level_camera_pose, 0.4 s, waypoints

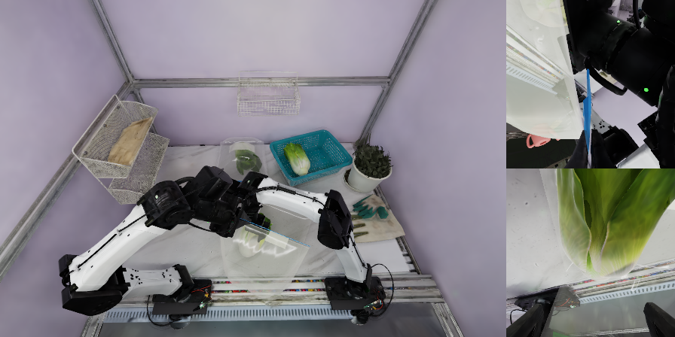R -31 746 321, -12 96 -25, 93 2 -37, 93. L -24 552 277, 62 76 16, 36 -47 81, 3. Camera 874, -1 76 65, 100 1 0
R492687330488596475593502463093 L494638319562576516536453581003

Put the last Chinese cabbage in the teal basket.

R494687329491596475593499464094 L494638319562576517536453581000
